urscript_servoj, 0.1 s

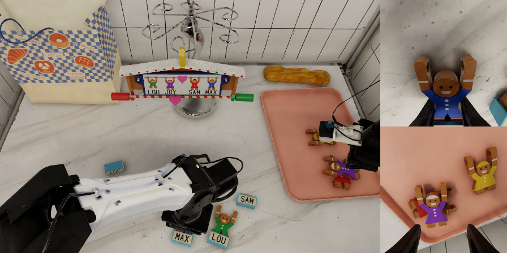R joints -20 102 78 -58 -3 -88, 336 -415 89, 14 1 -99, 92 -37 13, 61. L joints -58 115 78 -57 1 -42, 182 7 18, -5 4 -100, -28 -96 -3, 32. Camera 4 5 714, 56 -1 -83, -1 -100 1
servoj([-0.3505, 1.7778, 1.3527, -1.0064, -0.0585, -1.5353]) # right
rq_move(88) # right
servoj([-1.0175, 2.0008, 1.3594, -0.9885, 0.0160, -0.7345]) # left
rq_move(167) # left

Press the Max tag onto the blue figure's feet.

servoj([-0.3674, 1.8357, 1.3974, -1.0949, -0.0282, -1.6175]) # right
rq_move(89) # right
servoj([-1.0176, 2.0019, 1.3610, -0.9903, 0.0160, -0.7346]) # left
rq_move(255) # left
